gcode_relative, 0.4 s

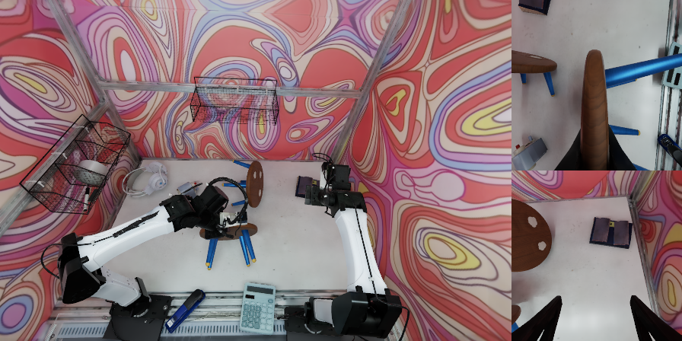R 361 -307 273, 63 0 -77, 0 -100 0, 81. L 233 25 209, 27 -40 -88, -96 -17 -22, 20. Camera -117 -80 915, 67 2 -74, 7 -100 4

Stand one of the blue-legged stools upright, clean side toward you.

T1 G91 G1 X0.0 Y0.0 Z0.0 A0.0 B0.0 C0.0 S79.6
T2 G91 G1 X0.8 Y-14.8 Z14.9 A3.2 B-4.6 C-0.7 S0.0
